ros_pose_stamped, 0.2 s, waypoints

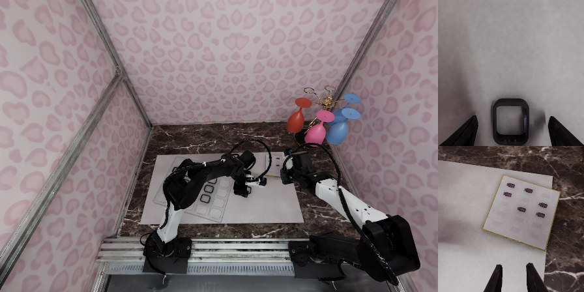R 315 -221 108, 57 12 -81, 21 -98 0, 27. L 270 -42 22, -7 -33 -94, -98 18 1, 75. Camera -117 36 887, 60 6 -79, 4 -100 -5
right_pose: {position: {x: 0.3149, y: -0.2215, z: 0.1080}, orientation: {x: -0.946, y: -0.102, z: -0.307, w: 0.031}}
right_gripper: {position: 0.0267}
left_pose: {position: {x: 0.2702, y: -0.0423, z: 0.0224}, orientation: {x: 0.633, y: -0.755, z: 0.105, w: 0.135}}
left_gripper: {position: 0.0754}

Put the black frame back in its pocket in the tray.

right_pose: {position: {x: 0.3159, y: -0.2212, z: 0.1089}, orientation: {x: -0.946, y: -0.103, z: -0.306, w: 0.032}}
right_gripper: {position: 0.0295}
left_pose: {position: {x: 0.2700, y: -0.0414, z: 0.0224}, orientation: {x: 0.633, y: -0.756, z: 0.105, w: 0.133}}
left_gripper: {position: 0.0358}
